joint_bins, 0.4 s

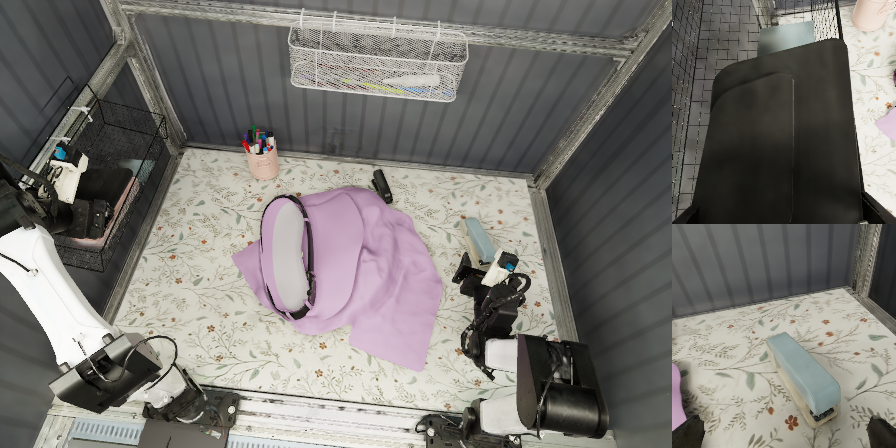R joints -4 87 14 60 5 8, 369 -336 119, 96 -13 -23, -16 -98 -13, 94. L joints 46 83 106 -78 24 43, 274 493 352, 64 10 -76, -2 -99 -14, 79. Camera -97 4 971, 53 3 -85, 10 -100 3

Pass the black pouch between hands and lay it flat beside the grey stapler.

127 96 135 85 94 113 255 100 117 114 127 140 119 198
